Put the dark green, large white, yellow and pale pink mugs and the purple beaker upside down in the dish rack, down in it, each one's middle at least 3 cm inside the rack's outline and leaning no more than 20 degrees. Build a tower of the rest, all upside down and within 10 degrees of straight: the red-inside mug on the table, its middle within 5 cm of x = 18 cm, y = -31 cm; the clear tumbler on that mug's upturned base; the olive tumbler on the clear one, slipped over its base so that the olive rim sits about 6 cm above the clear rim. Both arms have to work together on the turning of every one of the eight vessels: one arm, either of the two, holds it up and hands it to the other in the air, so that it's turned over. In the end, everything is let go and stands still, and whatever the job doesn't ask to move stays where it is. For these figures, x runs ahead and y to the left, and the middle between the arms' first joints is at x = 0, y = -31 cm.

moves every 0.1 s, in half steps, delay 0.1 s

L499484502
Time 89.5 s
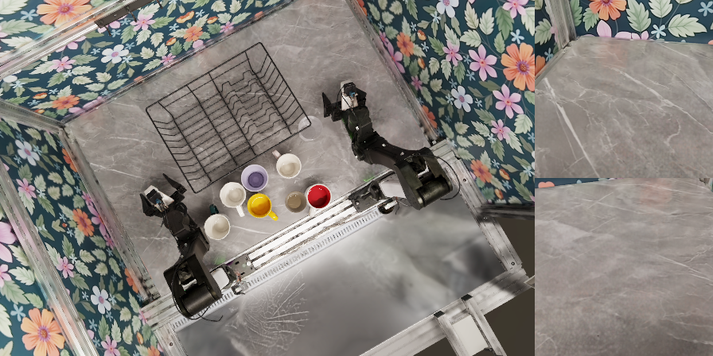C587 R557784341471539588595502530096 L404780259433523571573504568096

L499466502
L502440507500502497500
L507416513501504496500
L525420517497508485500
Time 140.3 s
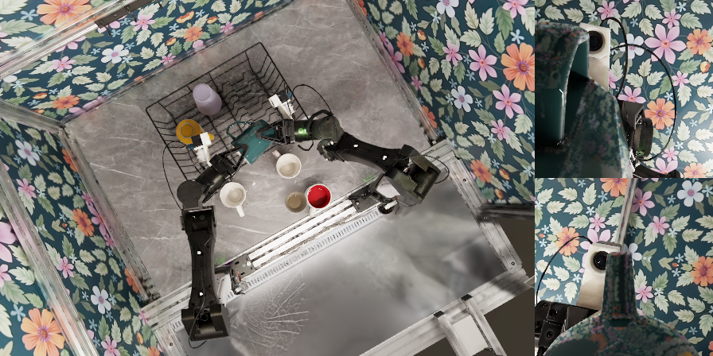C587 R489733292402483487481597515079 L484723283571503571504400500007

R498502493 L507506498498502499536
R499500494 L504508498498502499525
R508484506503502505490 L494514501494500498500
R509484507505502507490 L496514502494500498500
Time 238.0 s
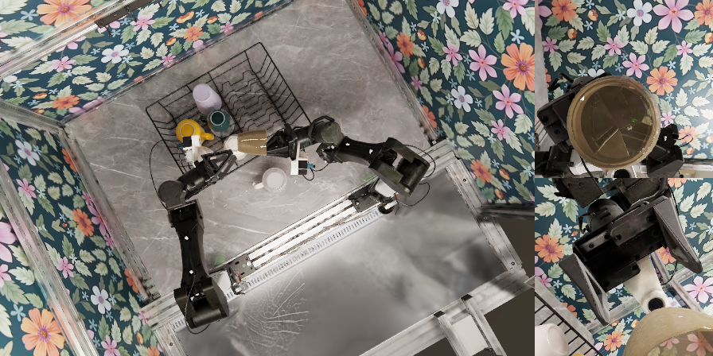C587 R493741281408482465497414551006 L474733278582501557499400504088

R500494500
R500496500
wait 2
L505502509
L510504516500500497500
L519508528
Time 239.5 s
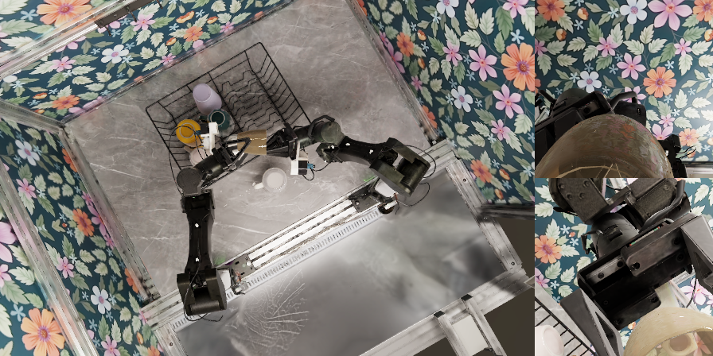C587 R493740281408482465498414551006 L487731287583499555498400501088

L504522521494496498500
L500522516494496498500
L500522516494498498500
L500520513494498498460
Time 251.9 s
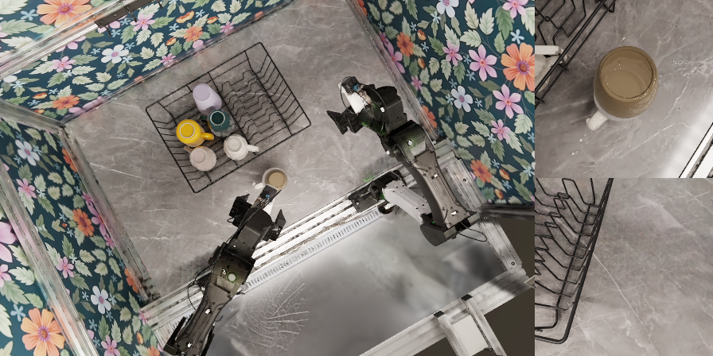C587 R550738318449568554573500568095 L496733245526581553591499457095

hold
hold
hold
hold
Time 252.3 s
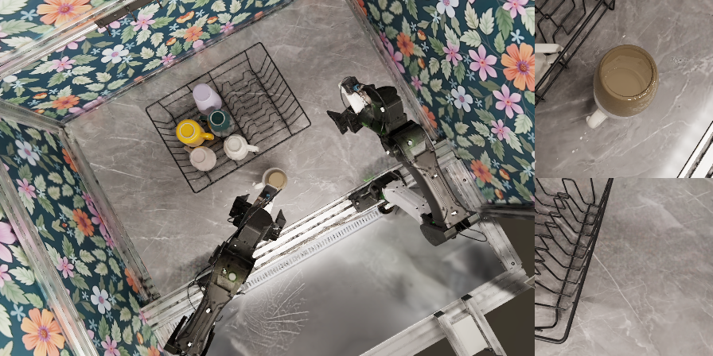C587 R550738318450568554573500568095 L496733245525581552591499458095

hold
hold
hold
hold
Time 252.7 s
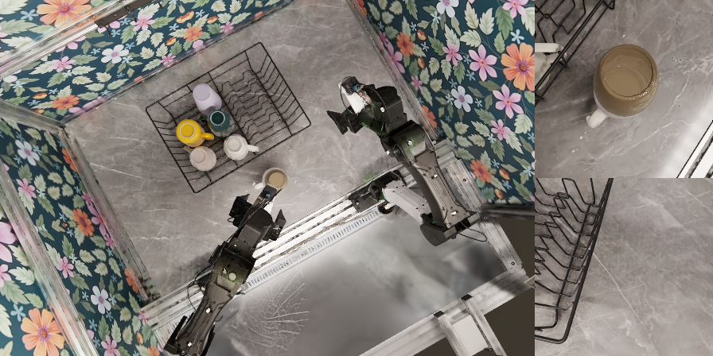C587 R550738318450568554573500568095 L496733245525581552591499458095

hold
hold
hold
hold
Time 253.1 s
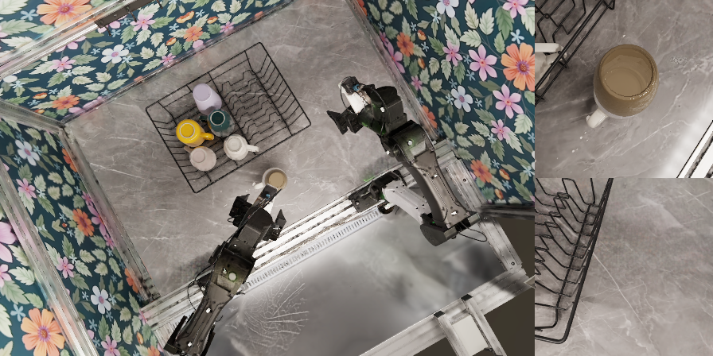C587 R550738318450568554573500568095 L496733245525581552591499458095

hold
hold
hold
hold
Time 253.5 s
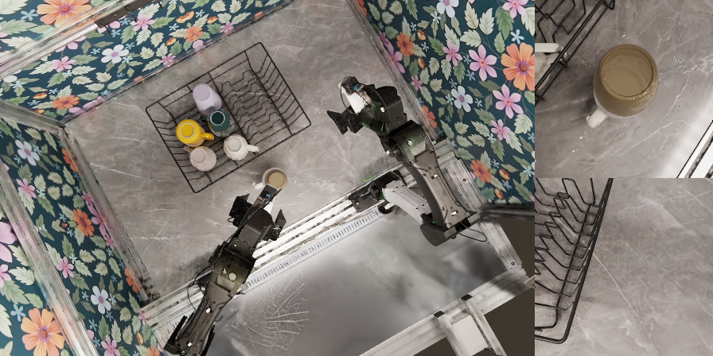C587 R550738318450568554573500568095 L496733245525581552591499458095

done
